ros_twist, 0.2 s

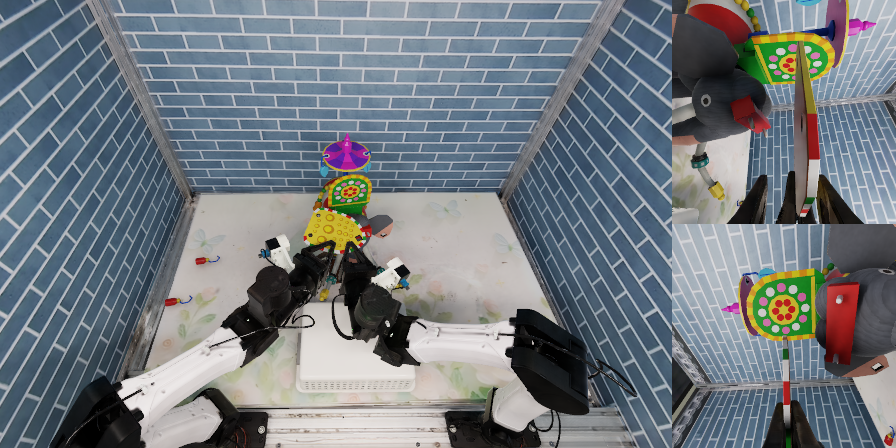R 309 18 281, 99 14 7, 6 10 -99, 4. L 303 66 280, 81 -59 -4, -4 -12 99, 35. Camera -123 63 882, 64 -2 -77, -1 -100 1

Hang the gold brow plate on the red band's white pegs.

right_twist: {linear: {x: 0.000, y: 0.000, z: -0.002}, angular: {x: 0.00, y: 0.00, z: 0.00}}
right_gripper: {position: 0.000}
left_twist: {linear: {x: 0.008, y: -0.012, z: -0.037}, angular: {x: 0.06, y: 0.06, z: 0.03}}
left_gripper: {position: 0.036}
